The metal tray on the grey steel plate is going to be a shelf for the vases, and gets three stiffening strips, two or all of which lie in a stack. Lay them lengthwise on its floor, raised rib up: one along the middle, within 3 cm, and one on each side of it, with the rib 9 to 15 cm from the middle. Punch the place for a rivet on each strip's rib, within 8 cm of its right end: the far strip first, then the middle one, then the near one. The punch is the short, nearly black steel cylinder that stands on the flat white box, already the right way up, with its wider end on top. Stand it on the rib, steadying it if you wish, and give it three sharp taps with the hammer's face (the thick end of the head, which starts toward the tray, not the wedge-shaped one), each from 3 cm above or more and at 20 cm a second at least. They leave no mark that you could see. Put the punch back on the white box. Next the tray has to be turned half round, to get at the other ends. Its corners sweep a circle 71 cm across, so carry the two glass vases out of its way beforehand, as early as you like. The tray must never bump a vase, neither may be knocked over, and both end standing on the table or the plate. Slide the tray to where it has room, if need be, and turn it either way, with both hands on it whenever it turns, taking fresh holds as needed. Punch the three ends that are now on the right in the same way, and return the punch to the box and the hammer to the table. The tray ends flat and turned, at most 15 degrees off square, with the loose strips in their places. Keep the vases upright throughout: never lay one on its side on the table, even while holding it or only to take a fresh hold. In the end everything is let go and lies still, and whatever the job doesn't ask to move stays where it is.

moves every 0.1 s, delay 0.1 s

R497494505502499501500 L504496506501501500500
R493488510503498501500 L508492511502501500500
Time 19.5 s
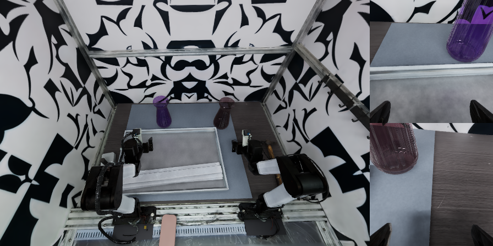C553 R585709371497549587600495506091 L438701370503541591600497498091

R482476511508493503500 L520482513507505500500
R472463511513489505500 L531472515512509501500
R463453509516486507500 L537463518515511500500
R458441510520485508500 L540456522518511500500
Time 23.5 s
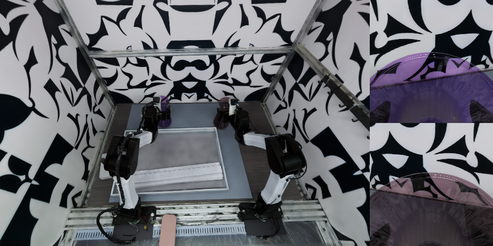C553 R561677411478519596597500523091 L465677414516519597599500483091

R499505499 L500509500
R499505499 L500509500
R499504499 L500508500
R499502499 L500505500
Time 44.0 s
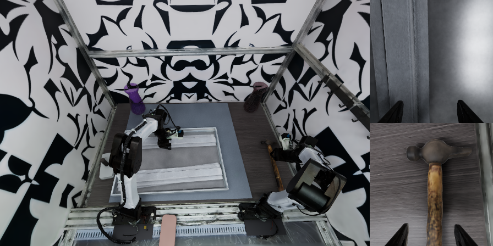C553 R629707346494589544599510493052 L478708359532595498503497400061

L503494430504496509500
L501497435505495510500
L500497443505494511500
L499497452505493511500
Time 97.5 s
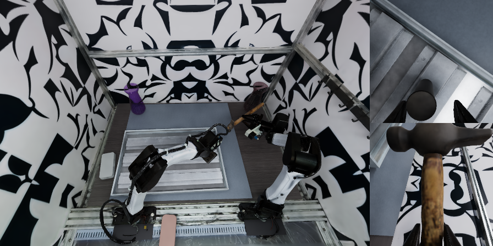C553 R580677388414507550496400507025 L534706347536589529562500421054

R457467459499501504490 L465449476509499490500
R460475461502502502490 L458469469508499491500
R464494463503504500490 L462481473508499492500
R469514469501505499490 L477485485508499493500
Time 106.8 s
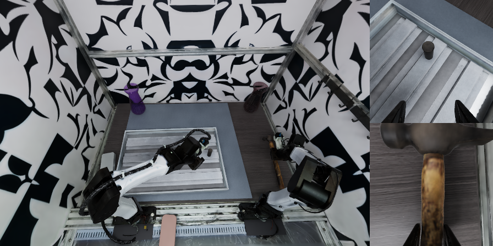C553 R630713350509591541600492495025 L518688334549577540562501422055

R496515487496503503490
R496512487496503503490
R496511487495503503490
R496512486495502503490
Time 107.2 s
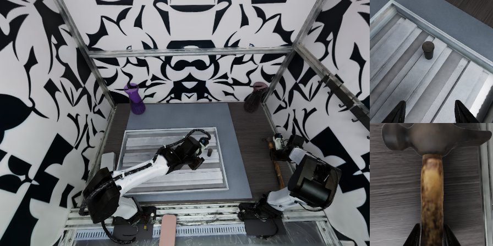C553 R630715350509590542600492495025 L518688334549577540562501422055

R495512486495502503490
R495511486495502503490
R496509488495502503490
R497505492496501502490
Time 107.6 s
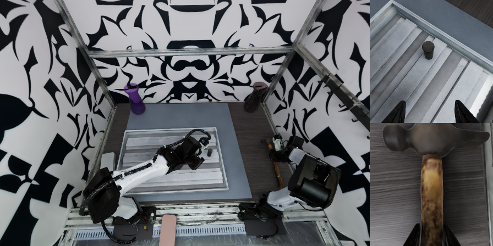C553 R630717348508591540600493494025 L518688334549577540562501422055

R498503494
R498502495
R499501497
hold
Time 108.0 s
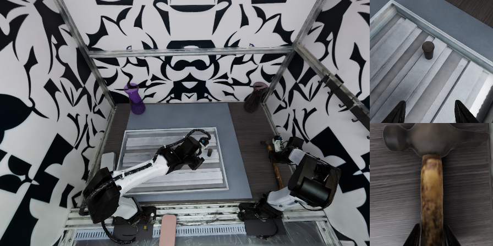C553 R629718347507592538600495493025 L518688334549577540562501422055

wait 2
R500500499500500500525
R500500499500500500525
R500500499500500500521
hold
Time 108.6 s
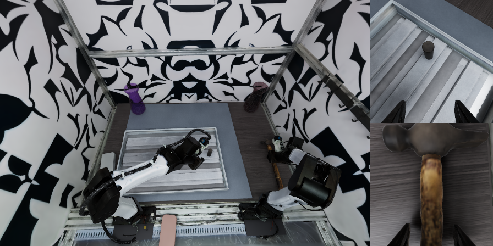C553 R629718347507592538600495493048 L518688334549577540562501422055

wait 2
R499500499501500502500
R499501499502500505500
R498502500504499509500
R495502501506498514500
R492503502505496513500
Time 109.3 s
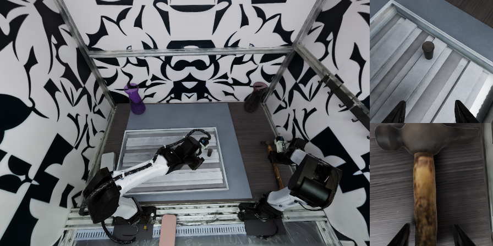C553 R631717346506592540600498490049 L518688334549577540562501422055

R491504503504496512500
R490503505503495509500
R491502504502496507500
R492502503501497505500
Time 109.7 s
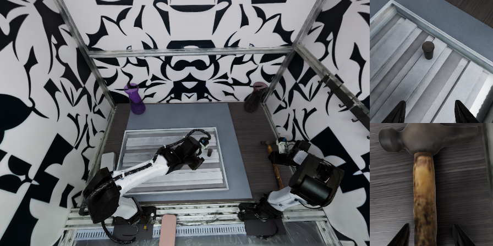C553 R631718346498590544599506491049 L518688334549577540562501422056

R493502502500497504500
R494502502500497504500
R495502501500498504500
R496502500499499503500
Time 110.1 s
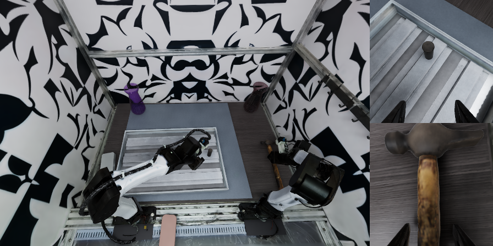C553 R630718347495589544599509493049 L518688334549577540562501422056

R497501499
hold
hold
hold
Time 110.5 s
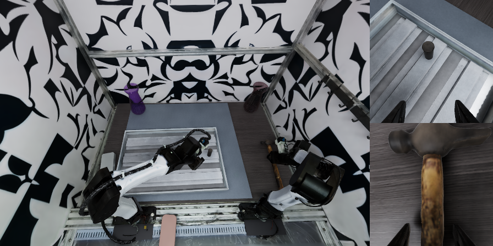C553 R629718347493590544599511494049 L518688334549577540562501422056

hold
hold
R500500500500499500460
R501501500500499500460
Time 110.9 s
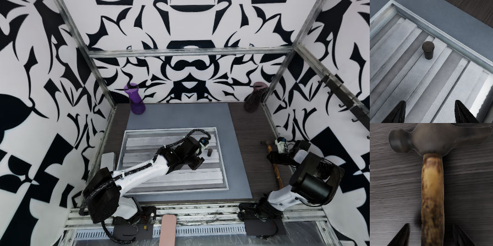C553 R629718347493590544599511494039 L518688334549577540562501422056

R501491500500499500471
R500482500500499500475
R500466500501500500475
R502450502502500499475
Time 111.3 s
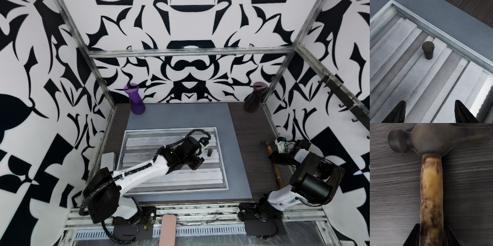C553 R628717346491591541599513494025 L518688334549577540562501422056

R504447505504500497490
R505451507506500496490
R503469504505500496490
R501482501503500498490
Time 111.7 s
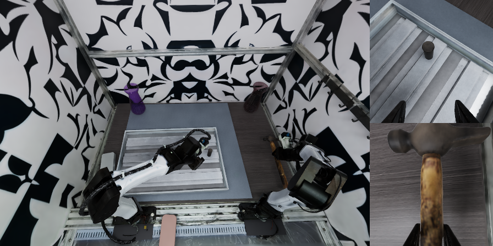C553 R629707347491591541599513494025 L518688334549577540562501422056

R502486502503500498490
R504485505505500496490
R506484507506500496490
R507484508506500495490
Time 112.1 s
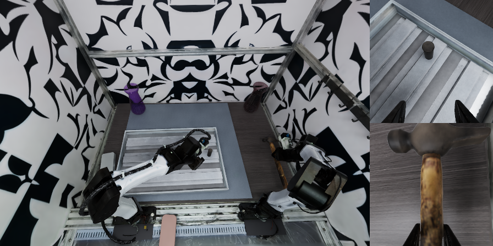C553 R627706345489592539599515494025 L518688334549577540562501422056

R507485508506500495490
R506487507505500496490
R505492506504500497490
R504496504
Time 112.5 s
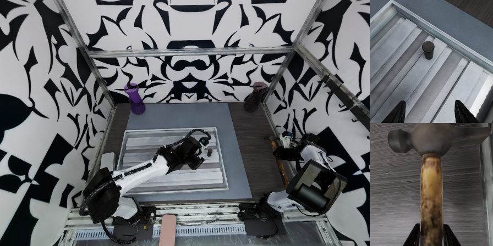C553 R628703346492590542599512494025 L518688334549577540562501422056

R502499503
R501500502
hold
hold
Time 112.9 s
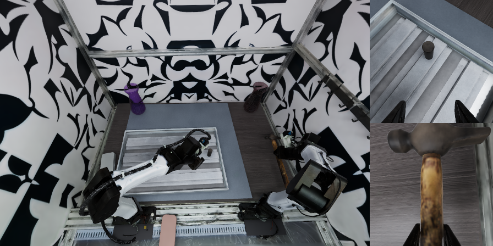C553 R629702347493590544599511494025 L518688334549577540562501422056

hold
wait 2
L505503504499500502500
L509506509498500503500
L523513519495500506500
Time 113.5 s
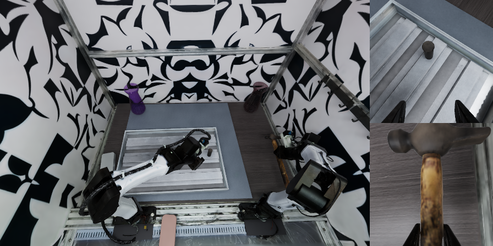C553 R629702347493590544599510494025 L518688334549578540562501422056

L535520528492500509500
L539528534492499510500
L535534533492499510500
L524538525494499508500
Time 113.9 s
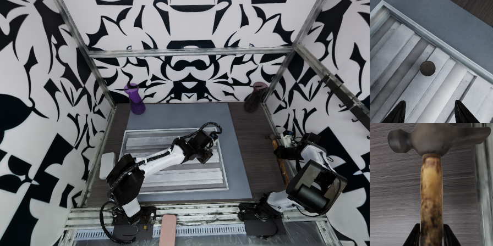C553 R629702347493590544599510494025 L529694343542583535562501422056

L517539518496499505500
L509532512497499503500
L510523511
L510511511
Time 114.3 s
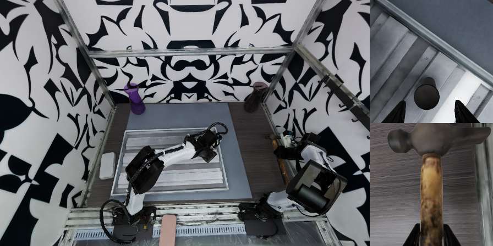C553 R629702347493590544599510494025 L534706347536588530562501422056

L509503511
L507501509
L506501508
L505502507
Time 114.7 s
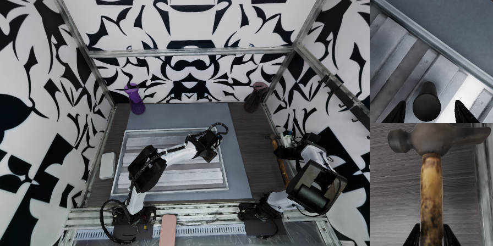C553 R629702347493590544599510494025 L535707348536588531563501422056

L505503507
L504503506
L502503503
hold
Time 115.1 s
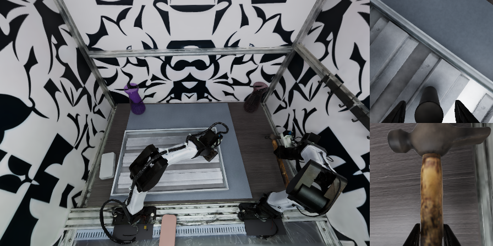C553 R629702347493590544599510494025 L536707350537587531563501422056

hold
hold
L500500500500500500460
L500500500500500500460
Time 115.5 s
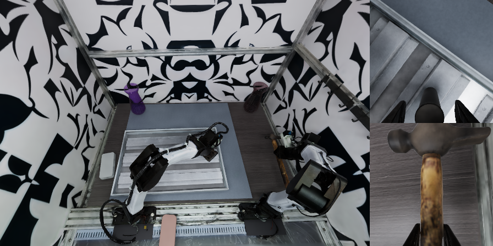C553 R629702347493590544599510494025 L536707350537587532563501422046

L500500500500500500473
L500500500500500500487
L500500500500500500487
L500500500500500500487
